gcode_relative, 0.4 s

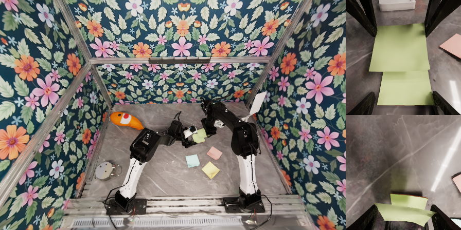R 421 -170 62, 1 2 -100, -98 -19 -2, 74. L 399 -84 13, 16 -87 -47, -98 -19 0, 81. Camera -122 62 893, 64 0 -77, -1 -100 -1

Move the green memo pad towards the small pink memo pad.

T1 G91 G1 X0.2 Y-0.1 Z0.4 A-0.1 B0.0 C0.3 S71.0
T2 G91 G1 X1.5 Y0.7 Z-0.5 A-0.1 B-0.3 C0.3 S70.3
